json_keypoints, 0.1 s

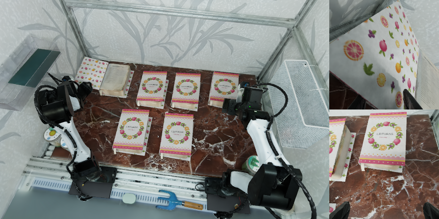R 341 -321 188, 70 -3 -72, -5 -100 0, 93. L 469 475 66, 90 6 -43, 35 -69 63, 45. Camera -183 -19 918, 54 3 -84, 9 -100 2
{"right": {"points": [257.0, -317.3, 274.1, 343.5, -264.7, 188.4, 338.1, -377.7, 188.2]}, "left": {"points": [360.6, 467.8, 117.5, 479.9, 452.3, 86.2, 457.2, 497.3, 45.1]}}

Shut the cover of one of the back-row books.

{"right": {"points": [257.2, -317.3, 274.3, 343.5, -264.6, 188.4, 338.1, -377.7, 188.2]}, "left": {"points": [364.3, 453.1, 168.3, 481.7, 440.4, 129.8, 459.7, 492.6, 99.2]}}
